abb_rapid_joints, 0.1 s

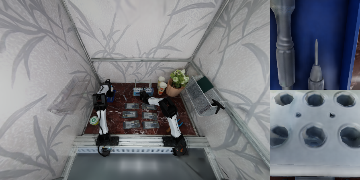R joints 33 130 82 3 24 21, 505 -51 35, 77 2 -63, 3 -100 1, 58. L joints 7 136 112 -58 1 9, 488 359 24, 14 -1 -99, -4 -100 0, 14. Camera -111 53 895, 63 1 -77, 1 -100 0
T_ROB_R: MoveAbsJ [33.0,129.6,82.3,2.8,24.3,21.4], vmax, fine, tool0;
T_ROB_R: g_MoveTo 58.2;
T_ROB_L: MoveAbsJ [6.6,136.1,111.8,-57.8,1.3,9.0], vmax, fine, tool0;
T_ROB_L: g_MoveTo 13.5;

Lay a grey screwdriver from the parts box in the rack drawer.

T_ROB_R: MoveAbsJ [33.2,129.0,82.4,3.2,25.0,21.6], vmax, fine, tool0;
T_ROB_R: g_MoveTo 58.4;
T_ROB_L: MoveAbsJ [6.5,136.1,110.9,-57.4,1.2,9.0], vmax, fine, tool0;
T_ROB_L: g_MoveTo 7.7;
